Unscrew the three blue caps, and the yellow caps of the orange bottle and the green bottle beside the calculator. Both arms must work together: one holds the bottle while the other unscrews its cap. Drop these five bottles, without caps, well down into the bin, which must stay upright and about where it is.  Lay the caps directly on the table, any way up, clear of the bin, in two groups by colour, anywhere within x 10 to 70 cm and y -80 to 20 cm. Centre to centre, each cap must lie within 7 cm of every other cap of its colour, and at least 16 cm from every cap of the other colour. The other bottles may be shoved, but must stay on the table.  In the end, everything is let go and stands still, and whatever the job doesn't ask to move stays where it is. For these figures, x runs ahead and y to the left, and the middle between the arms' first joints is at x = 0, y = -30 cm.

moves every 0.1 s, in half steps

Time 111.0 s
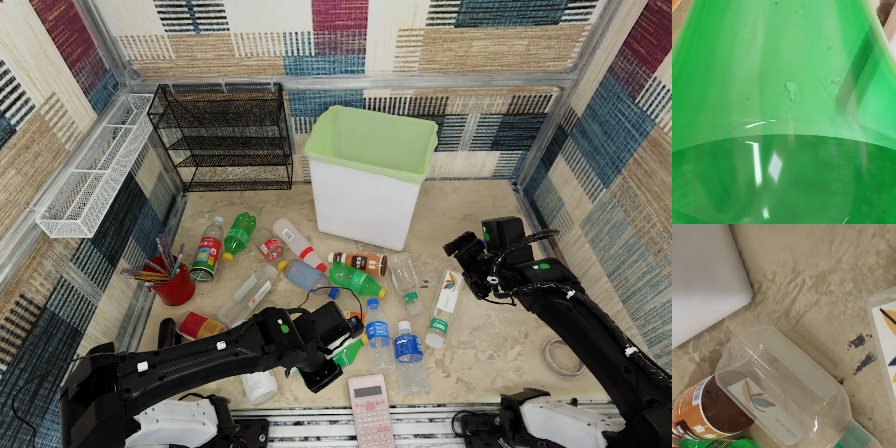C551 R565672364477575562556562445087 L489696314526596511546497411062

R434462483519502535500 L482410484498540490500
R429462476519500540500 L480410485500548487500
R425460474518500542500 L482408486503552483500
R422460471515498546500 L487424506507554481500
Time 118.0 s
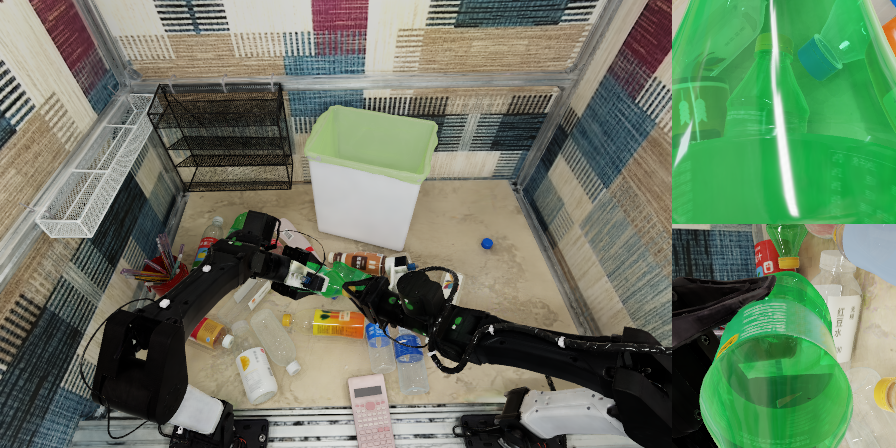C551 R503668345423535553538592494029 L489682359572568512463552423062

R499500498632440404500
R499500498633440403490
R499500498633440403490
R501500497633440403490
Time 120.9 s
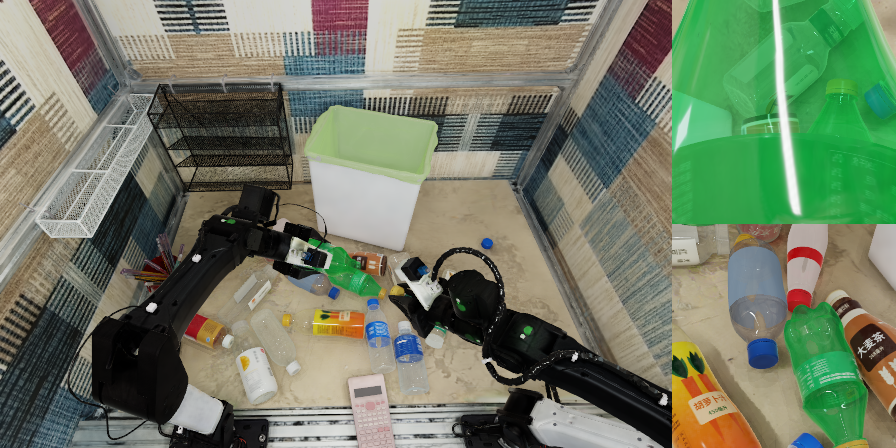C551 R527664337437550559567496574029 L492663363576564514467557425062

R558518497476522487500 L481444549515468508500
R560522496476522487500 L481440553516466506500
R561526493474522488500 L481436562518464505500
R571524495474526488500 L484420574523460502500
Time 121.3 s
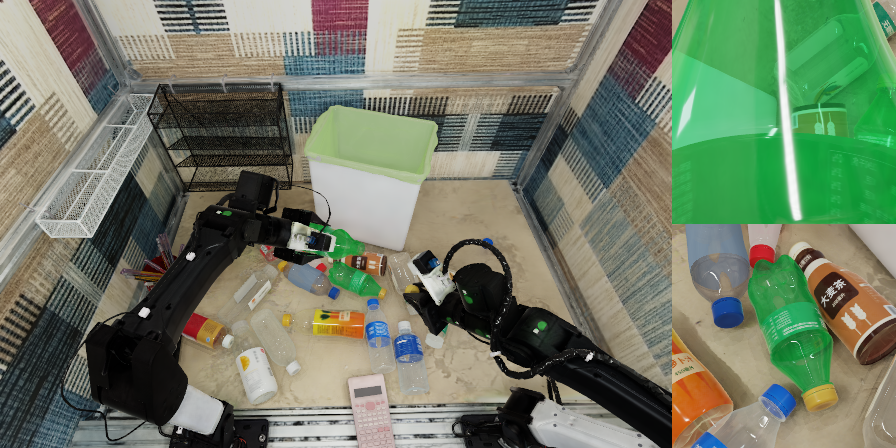C551 R535665338446559560574499567029 L493653368575562524474560425062

R555516494480522490500 L484436565521464501500
R556518491478520491500 L485442571520462499500
R559520494475522490500 L485442580519460498500
R569520496473526491500 L488424592523456493500
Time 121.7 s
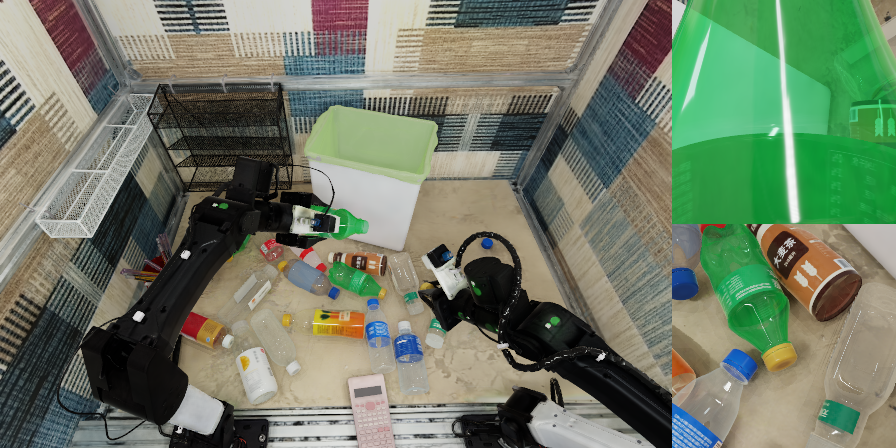C551 R543665340456565561581501558029 L494644373574558535483565426062

R551520491477520493500 L487436584522462494500
R548524488474518492500 L486440587521460492500
R552528488472520491500 L487438593522460490500
R561524493470524492500 L492426604524456486500
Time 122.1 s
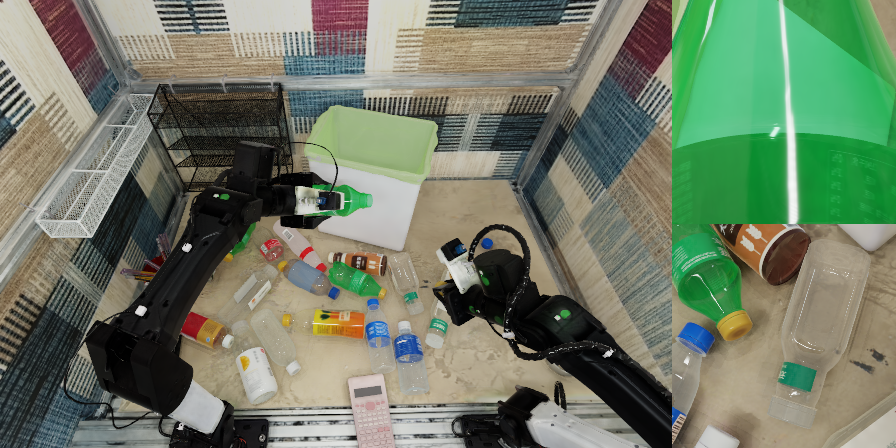C551 R551666342465572560588502548029 L495636381572552545494570429062

R546520489476518496500 L489438587523462487500
R546524485474518497500 L487434588524462484500
R550526485471520496500 L488430595524460482500
R557524490471524496500 L489422603525458479500
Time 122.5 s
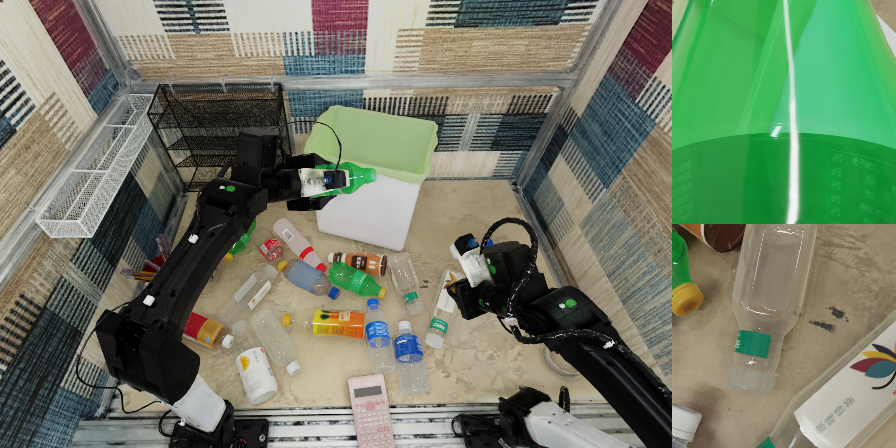C551 R559668343474578557593504538029 L497629390571545554505574432062

R566530491467528496500 L493418610527456474500
R572536488463530496500 L493416610528456471500
R554530483468522498500 L486428591524462475500
R554534483466524498500 L487428593525462473500
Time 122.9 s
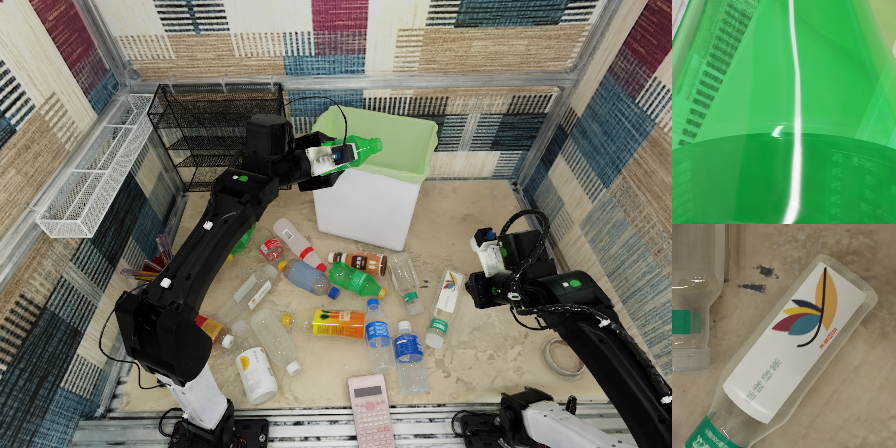C551 R569672346485586549598506521029 L500623400569534563519576438062

R558540483464526499500 L487426597526460470500
R569552487460534499500 L493420610527460465500
R571560486458536500500 L495424615528460462500
R559568485459536502500 L495432615527462463500
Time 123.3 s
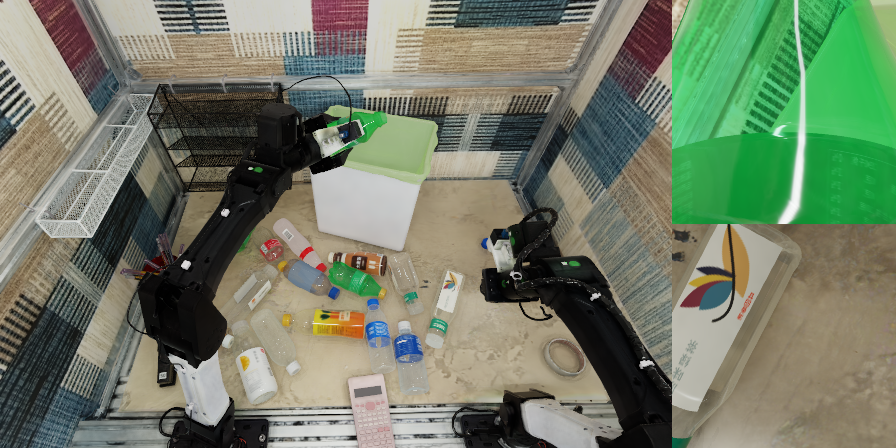C551 R581679348494593536600506502029 L503618412567522571533576445062

R553572486459538502500 L496436613525464464500
R542576486460538504500 L499444609523468469500
R537578485461540503500 L500456606521470474500
R529582486466538503500 L497472592517474481500
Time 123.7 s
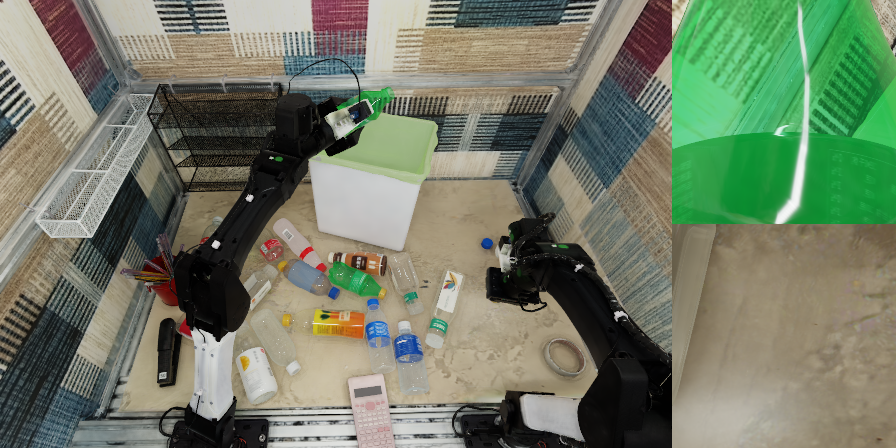C551 R587690350497598520598507483029 L509616426565511575544575451062

R525586488470536503500 L492486581513474485500
R522594485474530501500 L481486558510476489500
R518600482479524501500 L472478540508476489500
R512592483485516501500 L466476527509478491527
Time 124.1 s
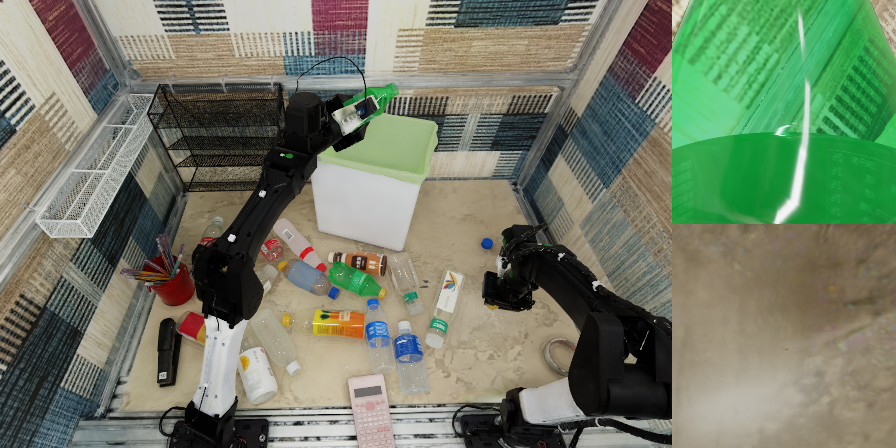C551 R591704351497599510595506471029 L512618432565509576545575452066

R508586485491512500500 L466472525509478491527
R507568488493508499500 L466472525509478491517
R505556487493506499500 L466472525509478491500
R506536484493506499500 L469474524509480491500
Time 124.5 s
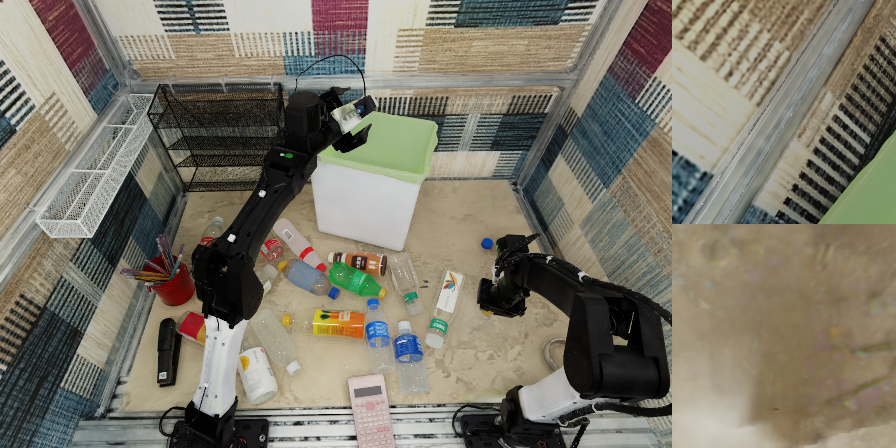C551 R591713353497599511595506469029 L511616432563507578548575454087

R505524478493506499500 L474480519508484494500
R504518471488506499500 L470468497505488496500
R502516468487504500500 L464456475502492499500
R502516463487504500500 L455454448500494500494
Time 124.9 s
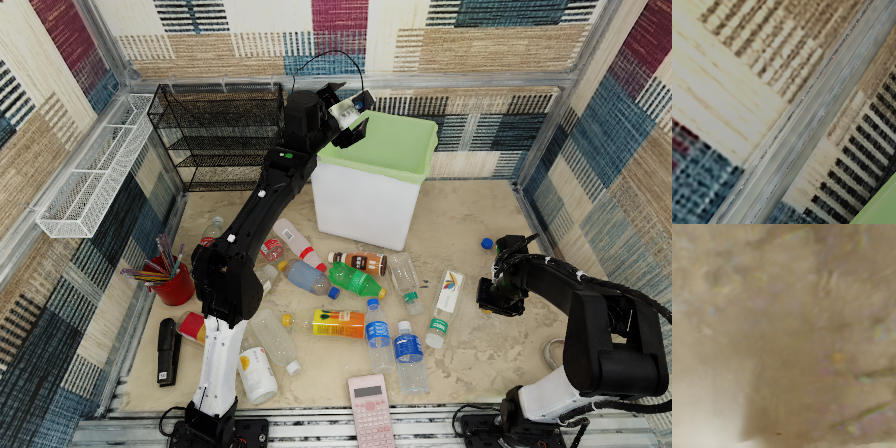C551 R591714354498599513595506469029 L508614433559504581552575458086

R502516463487504500500 L443446423500496500494
R502514466487504500500 L439446405502498499489
R500508476488504499500 L439446400507500497490
R499504485493502499514 L445470404504500500494
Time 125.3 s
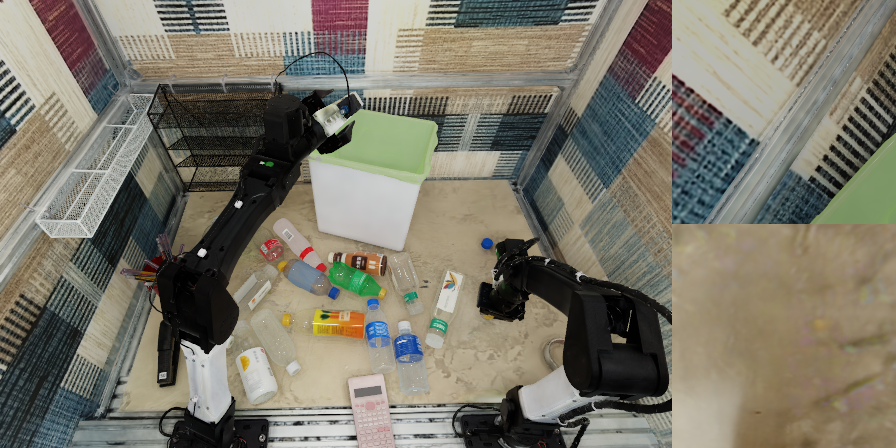C551 R592715351498600508594505467030 L500609420557506582552574458073

R500502491496500500514 L452494410499500503500
R497484495498500501509 L460514415491502509500
R498466496 L461524414483502515500
R497440499 L463534413473504522500
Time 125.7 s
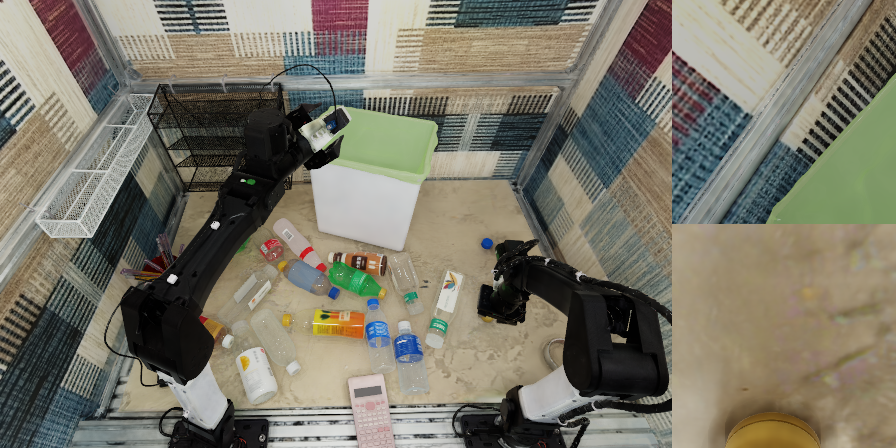C551 R592715348498600504594503466041 L495610408557510582551574456073

R499416507509502500500 L464548411465504530500
R496404511520510499500 L466566410458506533500
R493408503525518501500 L468582409454506538500
R490420498527524505540 L469590406450508539500
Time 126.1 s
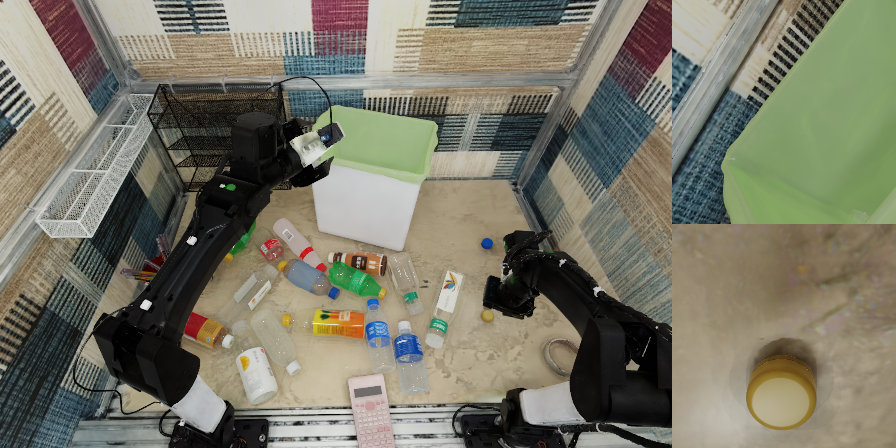C551 R592702349499599512592506461051 L490616398555530578541571443073

R489426501530526508540 L471586403450510539500
R487430504532528511527 L470578399452510538500
R481434507533528513507 L470574395455510539500
R476438505532528516500 L471576392455512539500
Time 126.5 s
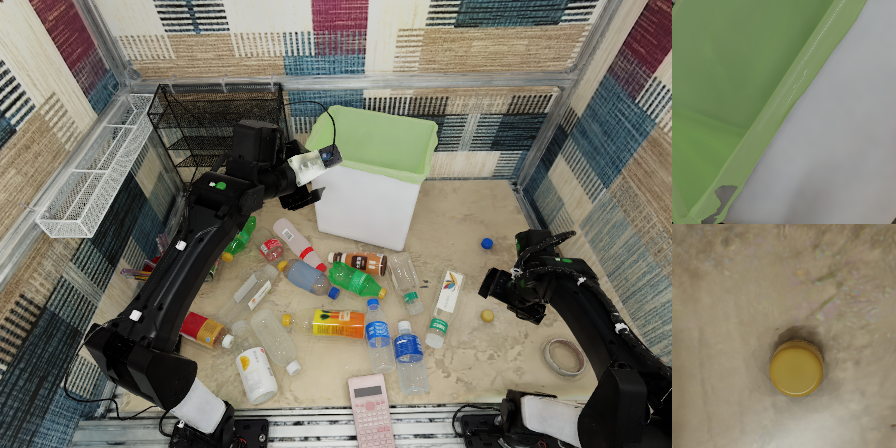C551 R592692349500596528585515450087 L487626387550555567529563428073

R472442507531526518500 L468578391455514539500
R466444507531524523500 L466578392454514538500
R463444511532524525500 L467578394454514538500
R459448515533524527500 L469578393454516538500
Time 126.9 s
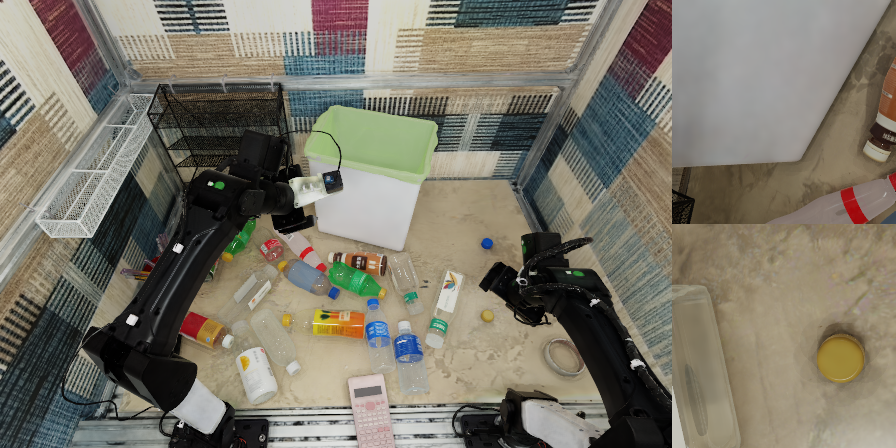C551 R589684349497591541576529442087 L484636376543574552516551415073

R455448522533522528500 L470580395454516538500
R454450529534522530500 L470586399452516538500
R453448536534522530500 L470588404450516539500
R452450538535522532500 L471594407448518540500
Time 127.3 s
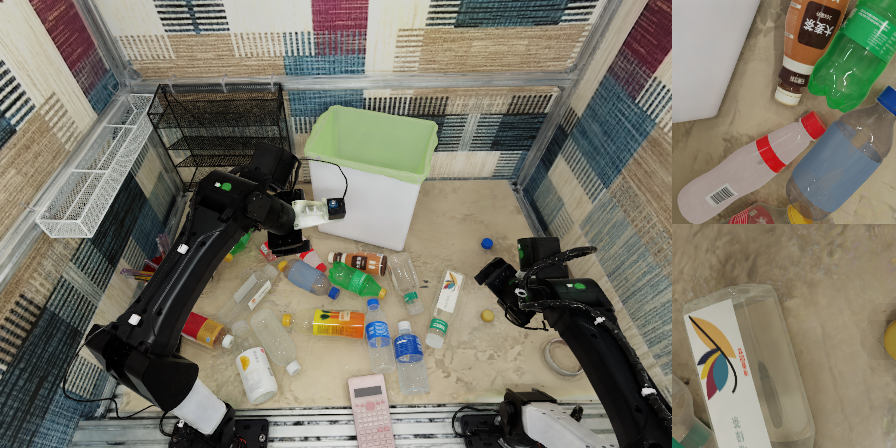C551 R583678350491585552565544438087 L482646365533588535504536407073

R451450541536522534500 L470598408447518538500
R454454542535520532500 L470598410447518538500
R454454544533518531500 L468598409447518538500
R470458539528512522500 L474576426458516529500
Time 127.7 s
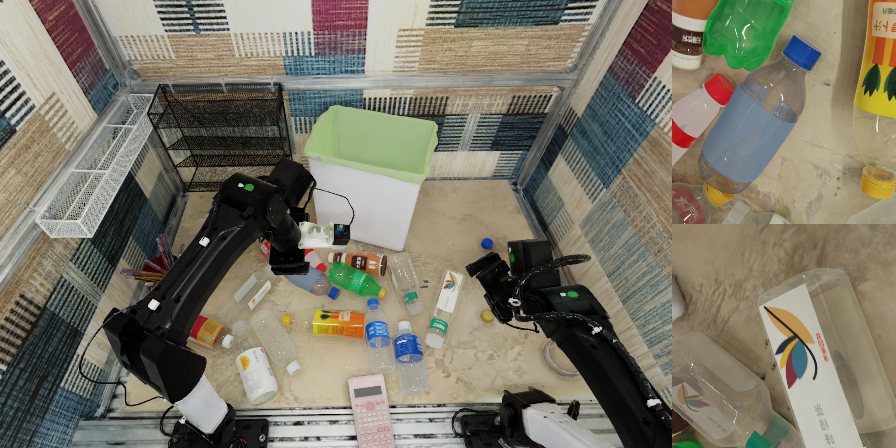C551 R577675353485578560552558437087 L480658357520597516495517402073

R472460538524510517500 L473570433463514524500
R473462537521508512500 L473562440467512520500
R468462535520504510500 L476562441469512519500
R476466534520504508500 L481550447473512517500
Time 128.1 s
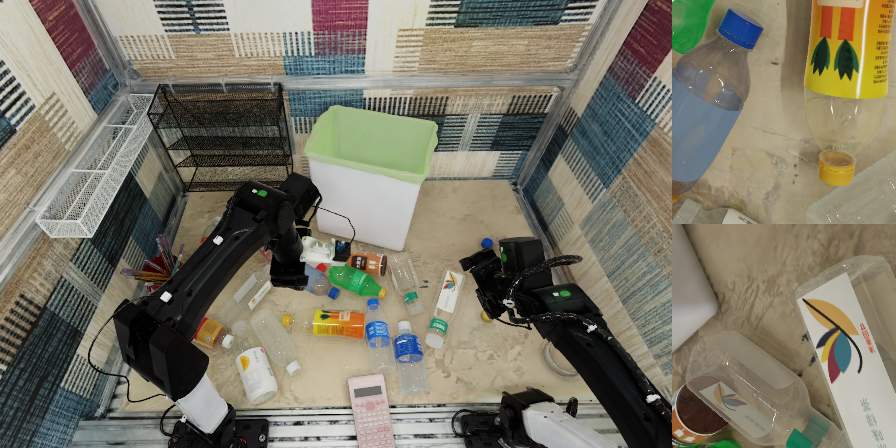C551 R573674356483575564546563438087 L479666352514599506491507401073

R487466528518504505500 L484544452477510513500
R492466524517502503500 L485540459481508511500
R494468520517500503500 L483540459482508509500
R494468520516500501500 L485532463484506508500
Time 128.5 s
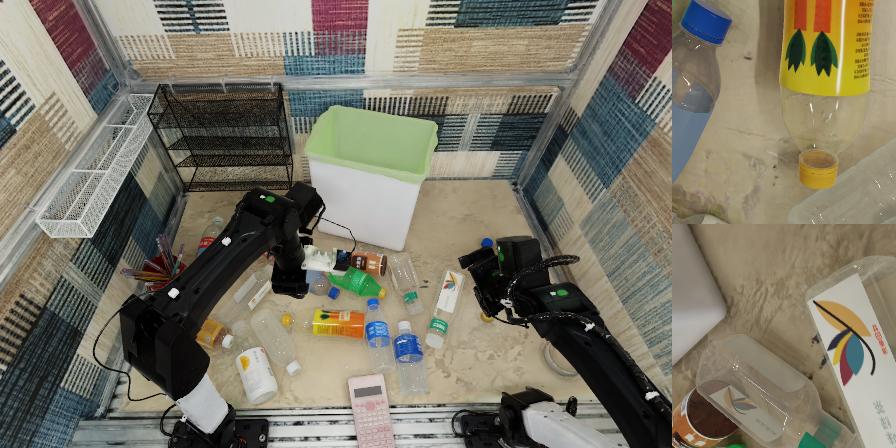C551 R573673357483574565545564438087 L478672351511599501489503401073

R493468519516498501500 L487528464486506507500
R494472516514498502500 L487524464486506507500
R494476512510498502500 L487526464486506507500
R497480508507500501500 L485522465486506507500
